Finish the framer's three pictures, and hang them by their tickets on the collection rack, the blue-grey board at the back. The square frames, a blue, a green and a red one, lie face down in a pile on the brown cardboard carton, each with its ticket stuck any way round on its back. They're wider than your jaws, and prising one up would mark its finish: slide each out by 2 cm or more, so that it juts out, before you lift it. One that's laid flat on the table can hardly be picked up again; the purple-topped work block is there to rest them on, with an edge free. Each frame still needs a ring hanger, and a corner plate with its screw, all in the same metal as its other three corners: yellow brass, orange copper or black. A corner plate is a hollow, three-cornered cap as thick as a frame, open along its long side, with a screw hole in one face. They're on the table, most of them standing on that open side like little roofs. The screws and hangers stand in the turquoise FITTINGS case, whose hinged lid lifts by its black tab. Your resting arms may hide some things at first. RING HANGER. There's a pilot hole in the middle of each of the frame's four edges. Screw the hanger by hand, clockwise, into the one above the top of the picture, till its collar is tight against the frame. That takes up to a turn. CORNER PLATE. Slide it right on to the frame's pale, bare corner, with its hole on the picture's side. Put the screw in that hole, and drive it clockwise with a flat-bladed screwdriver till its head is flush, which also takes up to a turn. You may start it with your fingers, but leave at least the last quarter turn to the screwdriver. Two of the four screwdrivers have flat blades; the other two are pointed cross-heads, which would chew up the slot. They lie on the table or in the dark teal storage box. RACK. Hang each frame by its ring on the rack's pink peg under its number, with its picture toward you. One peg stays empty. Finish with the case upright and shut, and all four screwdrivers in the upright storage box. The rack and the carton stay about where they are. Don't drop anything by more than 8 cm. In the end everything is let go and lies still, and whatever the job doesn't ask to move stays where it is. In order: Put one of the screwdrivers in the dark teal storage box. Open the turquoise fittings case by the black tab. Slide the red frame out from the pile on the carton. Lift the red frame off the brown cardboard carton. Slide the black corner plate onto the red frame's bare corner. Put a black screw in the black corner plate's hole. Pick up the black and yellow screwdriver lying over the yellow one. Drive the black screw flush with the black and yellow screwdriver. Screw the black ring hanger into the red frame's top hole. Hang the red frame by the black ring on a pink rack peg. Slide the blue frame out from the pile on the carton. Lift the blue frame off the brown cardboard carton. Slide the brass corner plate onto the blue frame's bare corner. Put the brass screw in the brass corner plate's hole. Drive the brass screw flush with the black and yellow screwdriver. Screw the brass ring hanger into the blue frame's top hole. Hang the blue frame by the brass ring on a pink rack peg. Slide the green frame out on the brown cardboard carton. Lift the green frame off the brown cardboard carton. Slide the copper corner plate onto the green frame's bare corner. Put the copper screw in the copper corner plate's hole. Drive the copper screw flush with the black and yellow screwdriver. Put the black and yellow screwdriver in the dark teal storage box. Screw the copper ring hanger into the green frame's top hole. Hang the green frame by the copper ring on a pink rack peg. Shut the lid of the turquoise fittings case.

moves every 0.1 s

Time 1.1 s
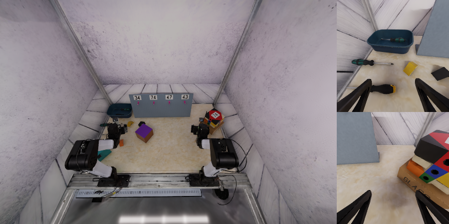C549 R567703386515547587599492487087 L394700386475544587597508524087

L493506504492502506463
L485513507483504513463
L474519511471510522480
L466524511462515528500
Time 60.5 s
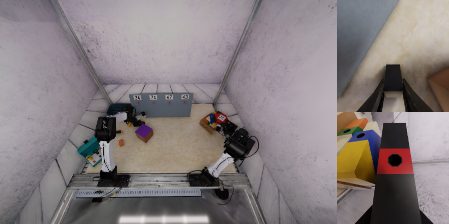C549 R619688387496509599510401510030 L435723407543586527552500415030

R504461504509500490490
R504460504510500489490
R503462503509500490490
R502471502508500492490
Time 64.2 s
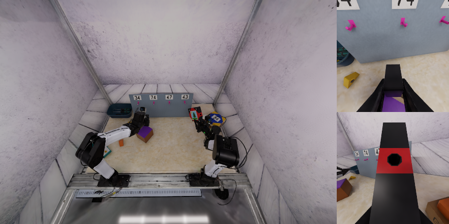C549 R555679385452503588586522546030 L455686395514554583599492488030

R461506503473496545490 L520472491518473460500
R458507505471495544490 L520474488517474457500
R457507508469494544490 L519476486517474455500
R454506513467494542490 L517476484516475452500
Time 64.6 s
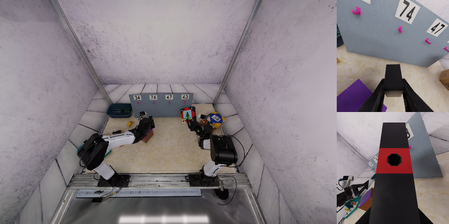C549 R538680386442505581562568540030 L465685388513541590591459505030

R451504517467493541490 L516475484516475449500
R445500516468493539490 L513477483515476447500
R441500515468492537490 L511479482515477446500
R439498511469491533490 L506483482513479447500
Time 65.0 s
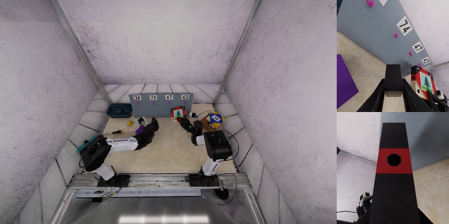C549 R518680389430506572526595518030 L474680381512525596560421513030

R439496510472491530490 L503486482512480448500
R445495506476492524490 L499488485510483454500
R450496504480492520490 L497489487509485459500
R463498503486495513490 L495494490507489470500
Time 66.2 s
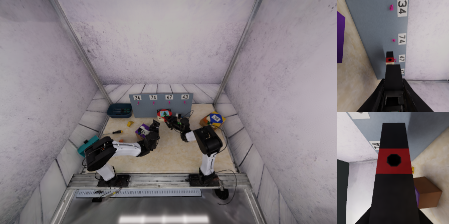C549 R493679389419504559495599486030 L476676374505509599507401509030

R501496503504501499490 L497503500
R501495502504501499490
R500496501503500500490
R500497501
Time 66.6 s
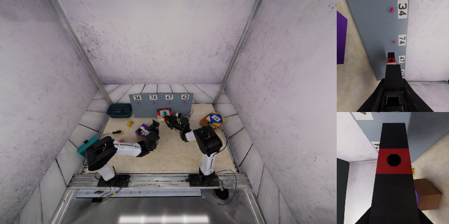C549 R493678390420503560496599490030 L476676374503508600506401508030

hold
hold
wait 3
L504502505499501500500
L507503510498502499500
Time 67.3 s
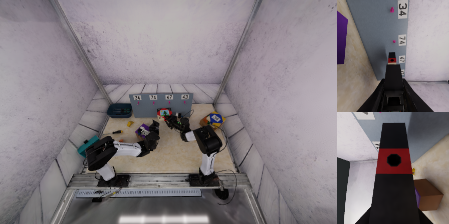C549 R493678390420502560496599490030 L476677374504509600507401509030

L509503513498503498500
L510499513499503498500
L508497512499502497500
L508497511499502497500
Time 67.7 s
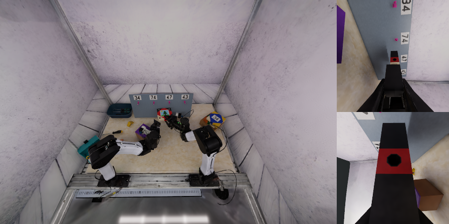C549 R493678390420502560496599490030 L478678376505510599506401510030

L508497512499502497500
L507497513499502498500
L507497513
L506497510
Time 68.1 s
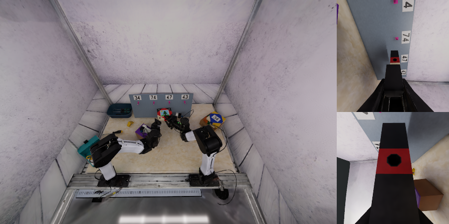C549 R493678390420502560496599490030 L479679379506511599505401511030

L505496507
L504496504
L503496504
L503495504
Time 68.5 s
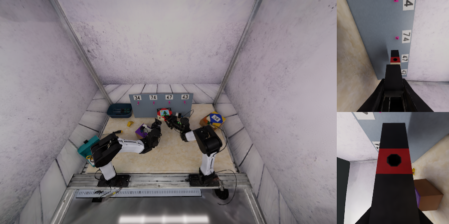C549 R493678390420502560496599490030 L480679379507512599505401511030

L503495504
L502496504
L501498502
hold
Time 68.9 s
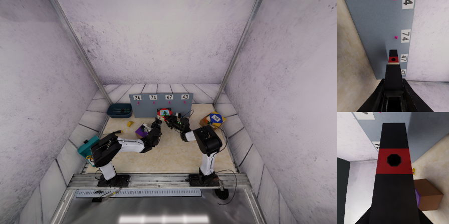C549 R493678390420502560496599490030 L480678380507511599504401511030

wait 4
L499499501
L499498503501499499500
L499498503
L499498502
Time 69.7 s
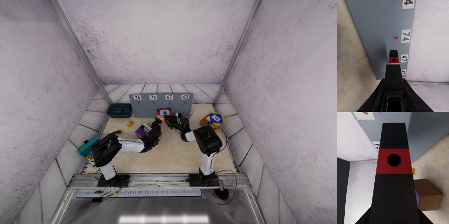C549 R493678390420502560495599490030 L480678381507512599504401511030

hold
L499498500
hold
hold
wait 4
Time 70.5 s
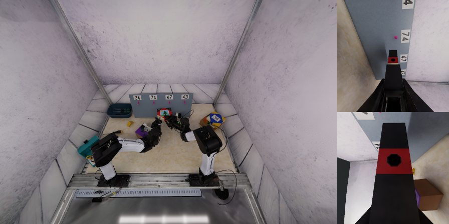C549 R493678390420502560496599490030 L480677381507511599503401511030

hold
L500501502
L501502504
L502502505
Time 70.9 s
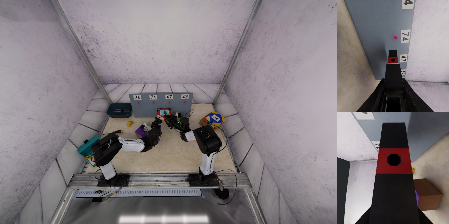C549 R493678390420502560496599490030 L480678381507511599503401511030

L503501506
L503499504
L503499503
L502499502
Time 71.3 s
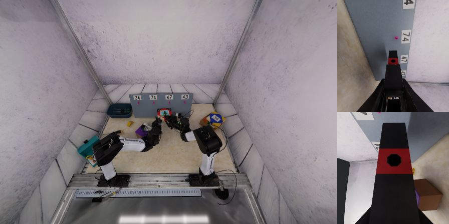C549 R493678390420503560496599490030 L481678383506511599503401511030

L502499501
L502499501
L502500501
L502500501
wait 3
L502500501
L503500503
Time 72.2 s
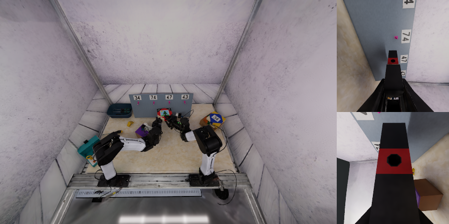C549 R493678390420503560496599490030 L481678383506511599503401510030

L504500504
L504501504500499500500
L504501504
L503501504
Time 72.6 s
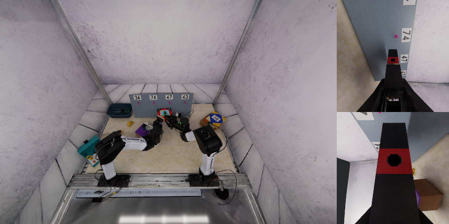C549 R493678390420503560495599490030 L483678385506510599503401510030

L501501502
hold
hold
hold
L501501503
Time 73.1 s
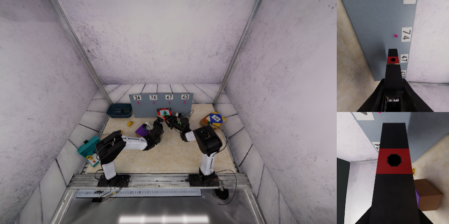C549 R493678390420502560495599490030 L483678385506510599503401510030

L503501506499500501500
L504502507
L503502505
L503502505
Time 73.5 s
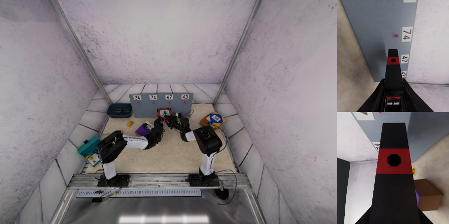C549 R493678390420502560495599490030 L484678387506511599503401511030

L505502506499502501500
L505502507
L504502506
R498501497 L502502504
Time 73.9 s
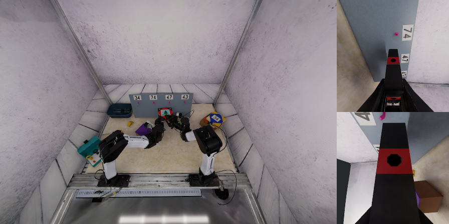C549 R494678391421502562495599490030 L485678388506511599503401511030

R496501496 L501502503
R496501496 L501502503
R496500496 L501502503
R496500496 L500502503
R496500495 L500501502
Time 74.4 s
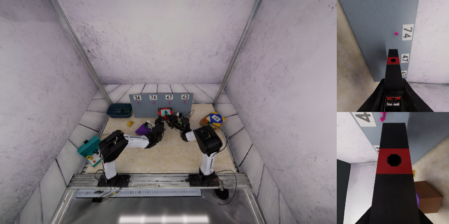C549 R495678391422502562495599490030 L486678388507511599503401511030

R496500495 L499501502
R496500495 L499501501
R496500495
R496500495
R496500495
R496500495
R496500495
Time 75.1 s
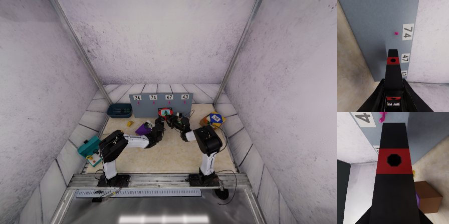C549 R495678391422503562495599490030 L486678389507512599504401511030

R496500496 L499501501500500500517
R496500496 L499501501500500500517
L500501500500500500512
R512499511500507500490 L504500495
